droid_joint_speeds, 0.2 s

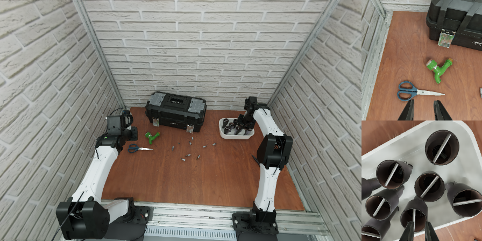R joints -1 131 122 -66 0 23, 510 -318 112, 26 0 -96, -41 -91 -11, 16. L joints 5 69 62 -37 0 1, 350 333 234, 71 6 -70, 7 -100 -1, 21. Camera -93 37 870, 64 5 -77, 6 -100 -1

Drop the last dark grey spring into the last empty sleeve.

[0.00, 0.06, 0.39, -0.50, 0.00, 0.00, 0.83, 0.00, 0.00, 0.00, 0.00, 0.00, 0.00, 0.77]
